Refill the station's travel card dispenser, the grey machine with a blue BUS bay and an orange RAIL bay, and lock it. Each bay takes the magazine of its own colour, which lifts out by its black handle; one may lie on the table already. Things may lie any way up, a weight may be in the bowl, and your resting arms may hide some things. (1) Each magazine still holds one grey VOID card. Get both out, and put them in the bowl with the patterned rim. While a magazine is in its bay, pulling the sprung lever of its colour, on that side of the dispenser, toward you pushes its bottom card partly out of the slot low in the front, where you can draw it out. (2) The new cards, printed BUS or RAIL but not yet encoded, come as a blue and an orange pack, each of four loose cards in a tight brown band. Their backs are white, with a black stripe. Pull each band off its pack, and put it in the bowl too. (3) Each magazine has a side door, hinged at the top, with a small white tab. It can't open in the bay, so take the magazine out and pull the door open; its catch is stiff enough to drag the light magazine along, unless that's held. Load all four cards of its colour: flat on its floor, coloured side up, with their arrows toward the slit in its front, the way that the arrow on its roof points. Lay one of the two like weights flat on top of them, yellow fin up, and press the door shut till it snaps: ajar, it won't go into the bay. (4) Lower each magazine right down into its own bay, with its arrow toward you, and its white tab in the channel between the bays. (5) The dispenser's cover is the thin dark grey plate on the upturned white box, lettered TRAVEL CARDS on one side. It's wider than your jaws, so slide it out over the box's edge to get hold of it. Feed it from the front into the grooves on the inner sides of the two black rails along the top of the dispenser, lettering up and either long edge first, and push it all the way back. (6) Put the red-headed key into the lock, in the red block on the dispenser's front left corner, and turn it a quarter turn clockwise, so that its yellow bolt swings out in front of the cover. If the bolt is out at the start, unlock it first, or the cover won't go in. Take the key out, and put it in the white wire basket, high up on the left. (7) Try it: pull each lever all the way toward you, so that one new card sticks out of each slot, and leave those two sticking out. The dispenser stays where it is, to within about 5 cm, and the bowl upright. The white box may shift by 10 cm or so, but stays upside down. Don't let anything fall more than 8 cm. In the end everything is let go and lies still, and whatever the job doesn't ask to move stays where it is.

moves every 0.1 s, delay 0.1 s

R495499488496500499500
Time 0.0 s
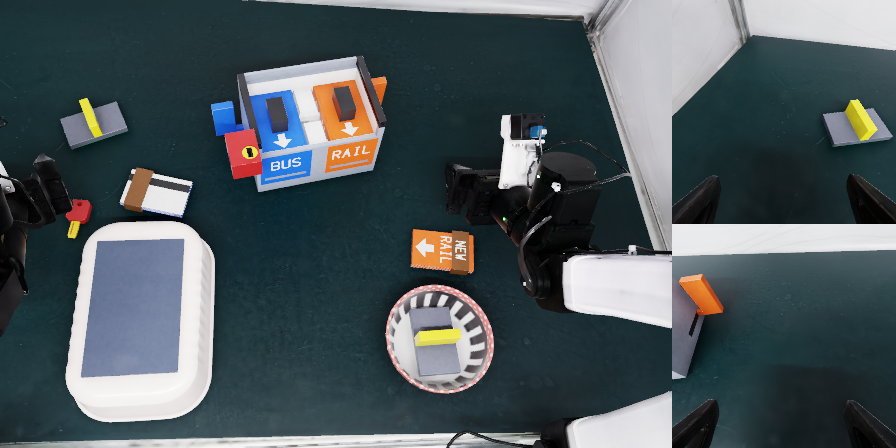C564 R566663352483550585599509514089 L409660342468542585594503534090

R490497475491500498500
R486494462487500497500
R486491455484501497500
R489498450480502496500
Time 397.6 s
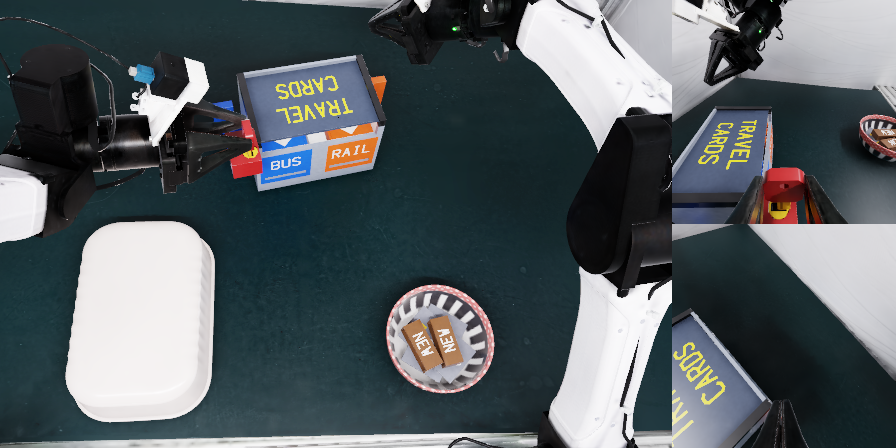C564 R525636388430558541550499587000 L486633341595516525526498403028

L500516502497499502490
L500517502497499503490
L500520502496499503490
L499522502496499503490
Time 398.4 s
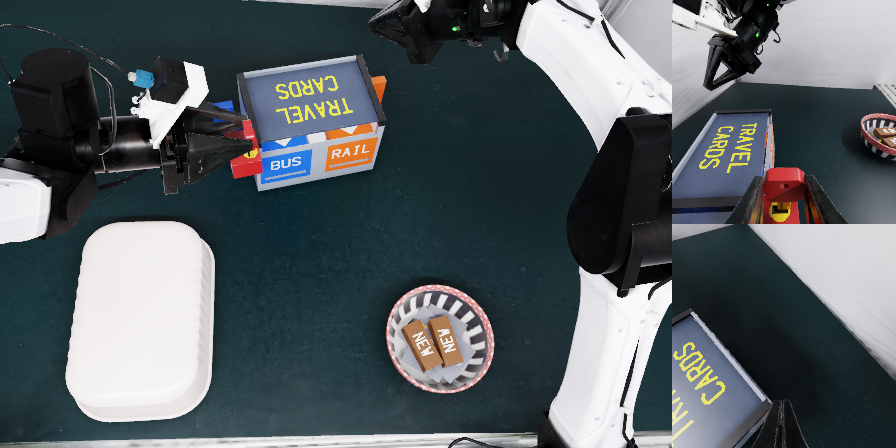C564 R525636388430558541550499587000 L487633341596514525525503403028

L497524502493498503490
L498519501494499503490
L499515500495499502490
L499513500496499502490
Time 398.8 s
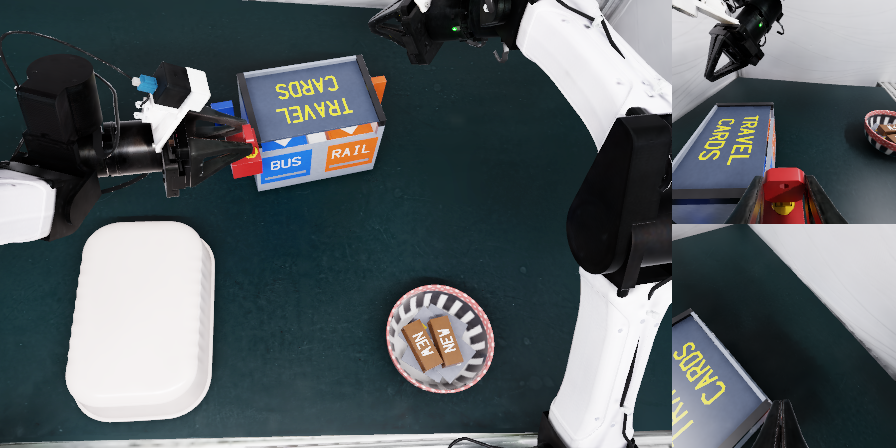C564 R525636388430558541550499587000 L486637342595515526526500403028

L499511500496499502490
L499508499497499502490
L500506499
L500505498
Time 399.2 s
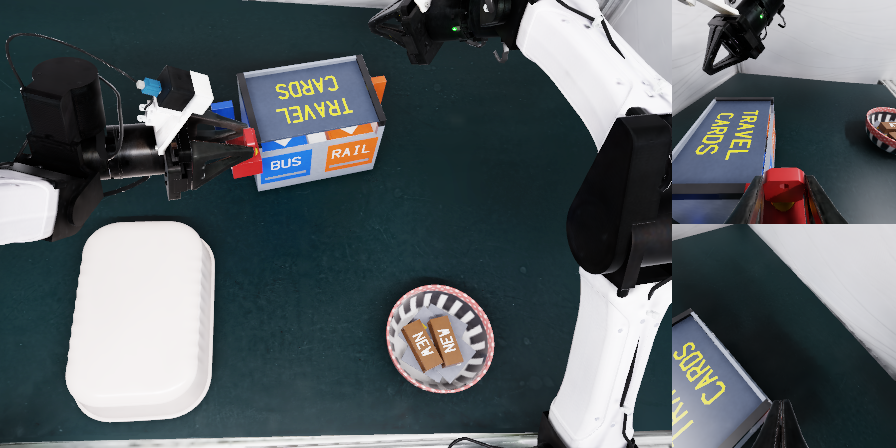C564 R525636388430558541550499587000 L487639342595517526527499404028

L499503498
L500503498
L500502498
L500502498
L500501499
L500501499
L500501499
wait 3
L500501499499501500515
L500501499499501500515
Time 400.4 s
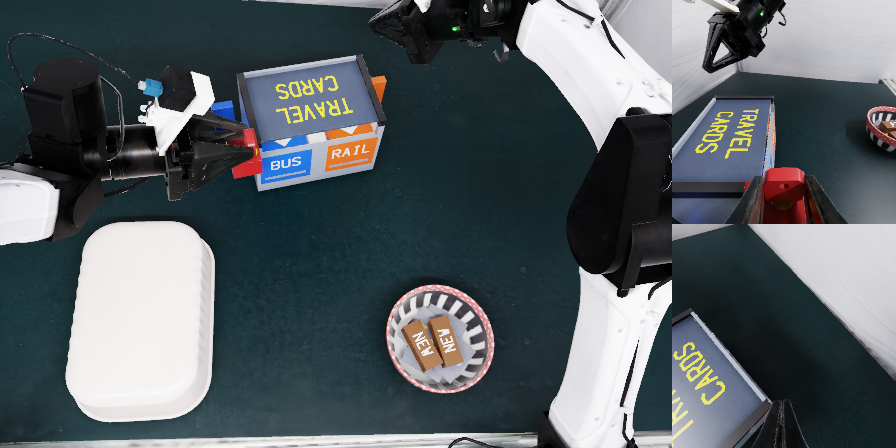C564 R525636388430558541550499587000 L487639342595518527527499404028

L500501499499501500514
L501492503504500499500
L501493503503500499500
L501493503503500499500
L488489501503498499500
L476486498502496500500
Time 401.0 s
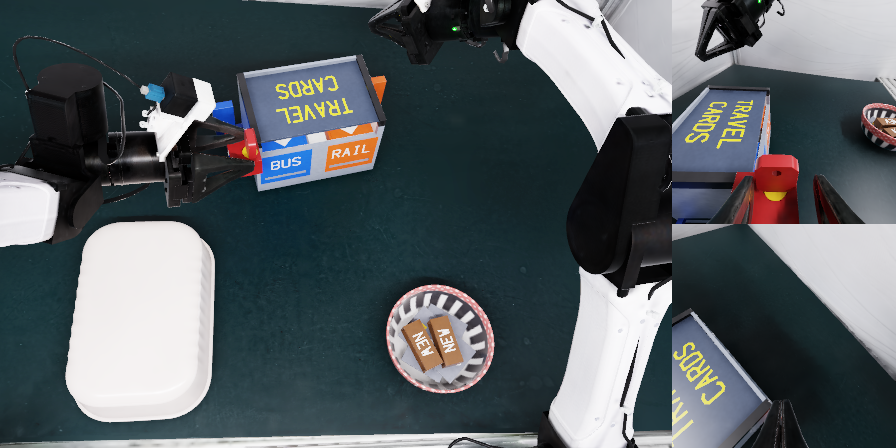C564 R525636388430558541550499587000 L486641340595520525526495404042

L477479496498489502500
L485470495496483504500
L496464497495477505500
L500466500493473507500
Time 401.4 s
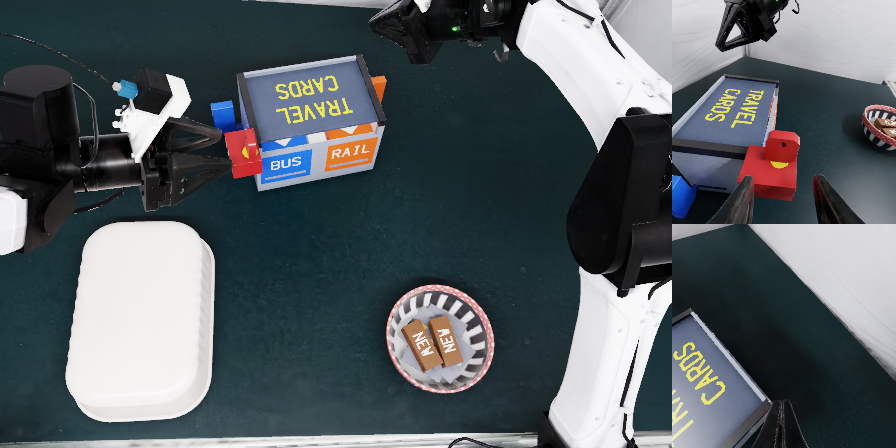C564 R525636388430558541550499587000 L481634337589526537541490409042

L499476503489468508485
L496483506486464509485
L494486509486463509492
L493484511488462508500
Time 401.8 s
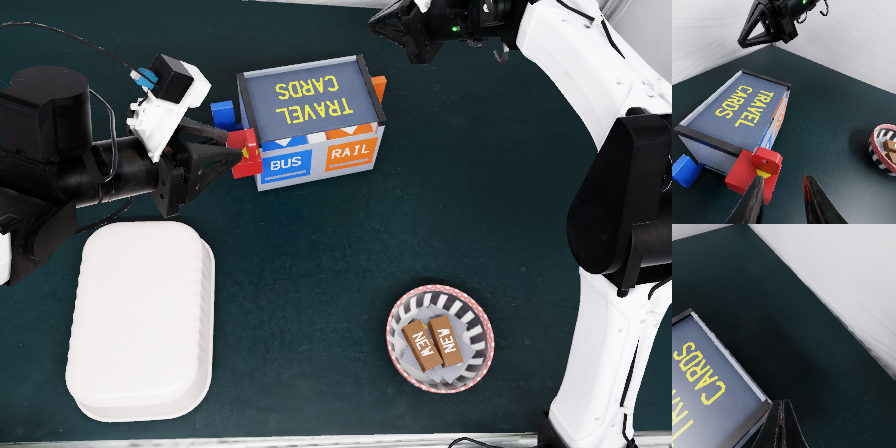C564 R525636388430558541550499587000 L484633335576540551561483423027

L493481514490461508500
L494481513491459508500
L493481512492459508500
L492484512492459508500
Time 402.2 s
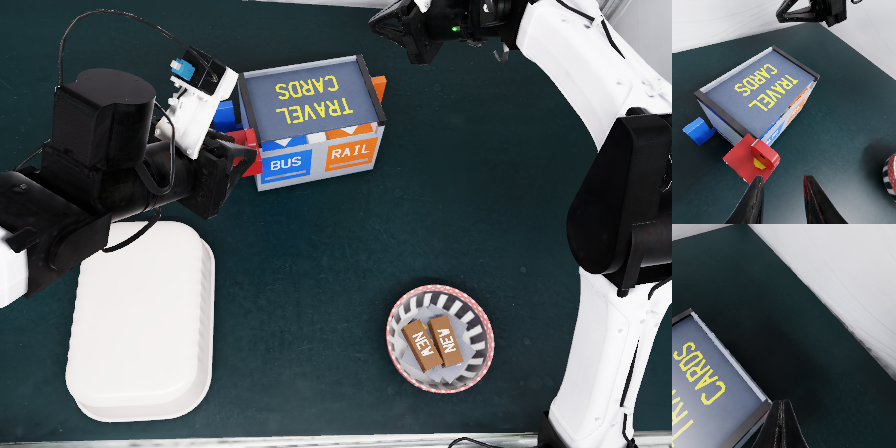C564 R525636388430558541550499587000 L487630335553556564583482447027

L491493512491459508500
L491500511490459509500
L490502508491460509500
L490500506493461509500
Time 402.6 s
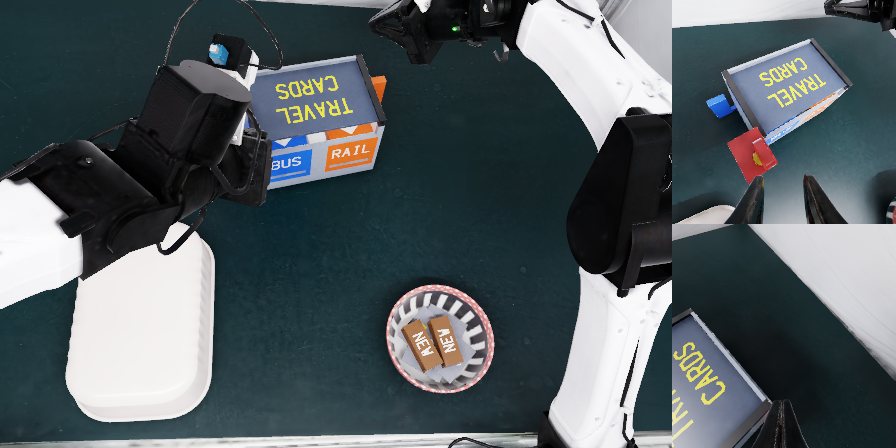C564 R525636388430558541550499587000 L490632336525569568597486479027

L490498505494462508500
L490498503495464508500
L489498502496467508500
L487499500497471508500
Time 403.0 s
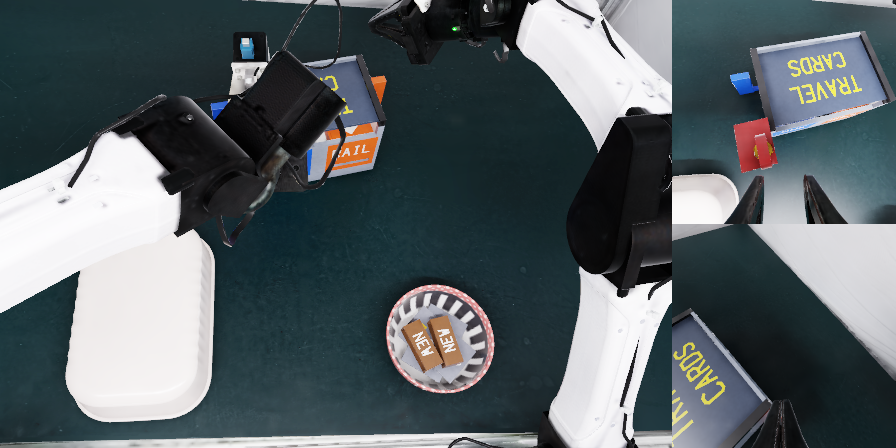C564 R525636388430558541550499587000 L492634337498578563599494510027

L486496500500479506500
L487493500503486504500
L489490501505492502500
L494487504506495501500
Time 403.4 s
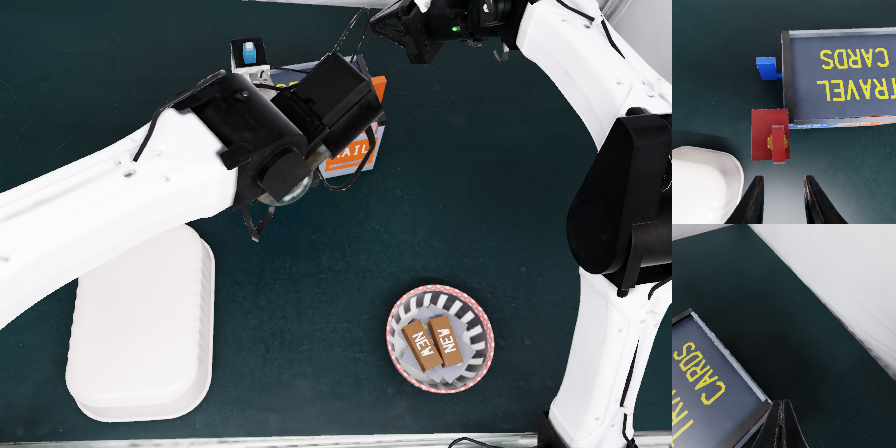C564 R525636388430558541550499587000 L489637336485581557597500524027

L497487505507496500500
L498486506507497500500
L499487506506498500500
L500489504505499500500
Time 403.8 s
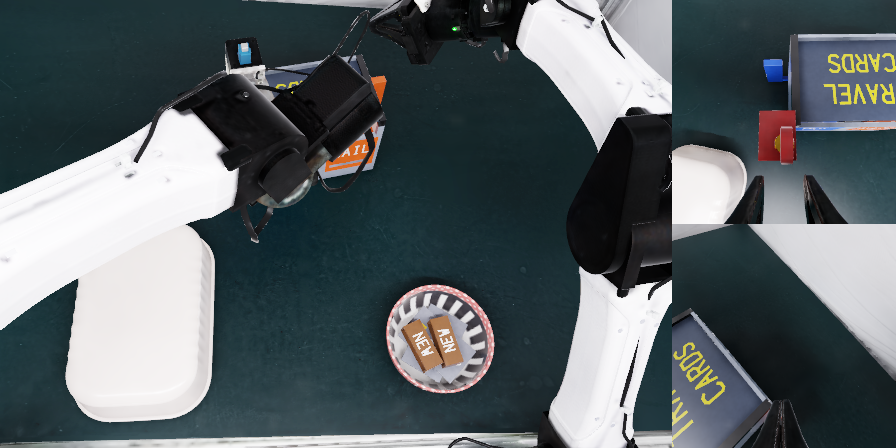C564 R525636388430558541550499587000 L489635337483579559596500527027

L500492503503499499500
L500495501
L501496501
L501497500
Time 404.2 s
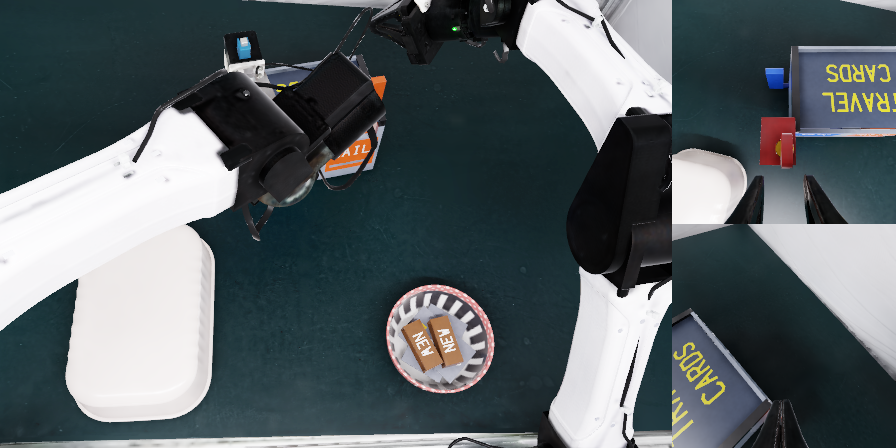C564 R525636388430558541550499587000 L489634337482577561596500528027

L500498500
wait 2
L498503505
L496507509
L497508509
L497511509
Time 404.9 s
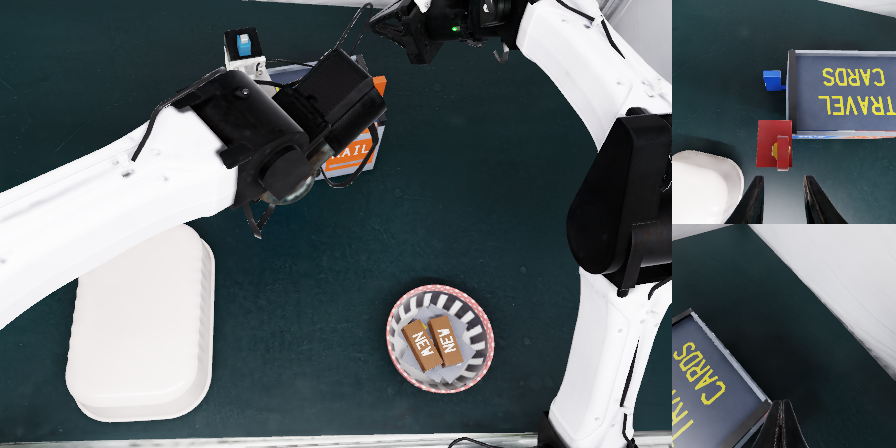C564 R525636388430558541550499587000 L489633339483576562596498528027

L496514508
L497516508
L498516506498502502500
L499517506497502502500
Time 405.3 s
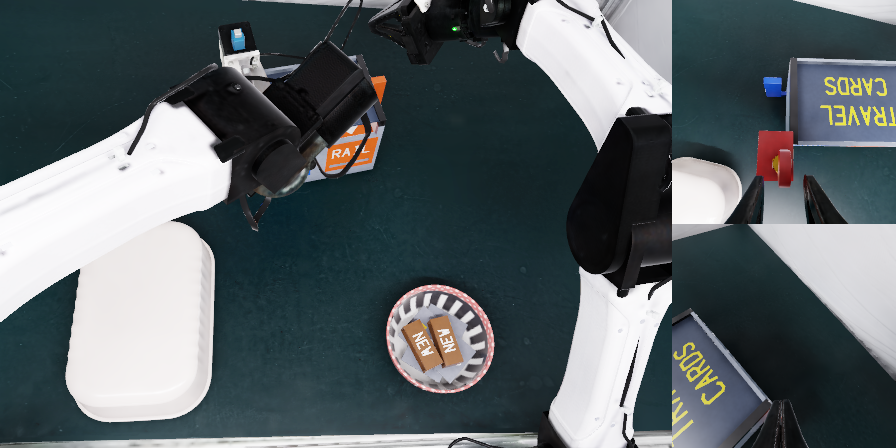C564 R525636388430558541550499587000 L488634341483576563596497529027

L499519506497502502500
L498521507497502502500
L498522506496502502500
L499521504496502502500
